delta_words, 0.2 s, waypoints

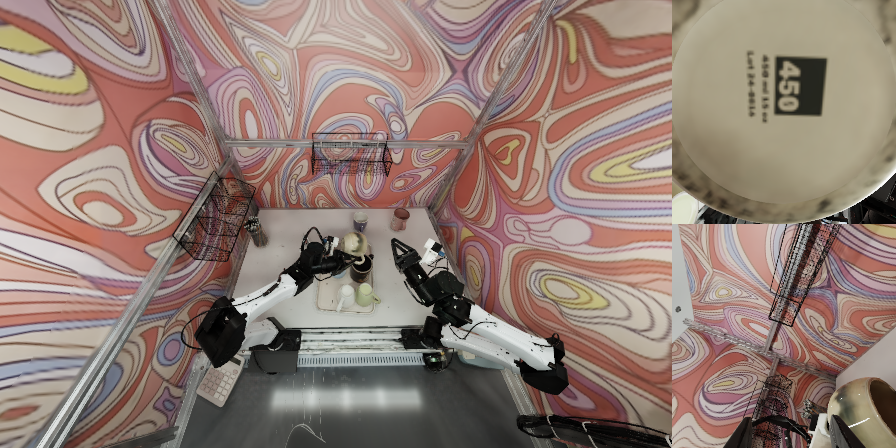R 200 525 346, -41 -13 90, 26 93 25, 46. L 76 660 361, 93 23 30, 24 -97 -1, 16. Camera 903, 0 77 63, 100 -1 0

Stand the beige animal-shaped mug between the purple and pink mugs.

R close 1 L right 5 up 40 near 2 tipaway 6 cw 1 tipright 4 close 16
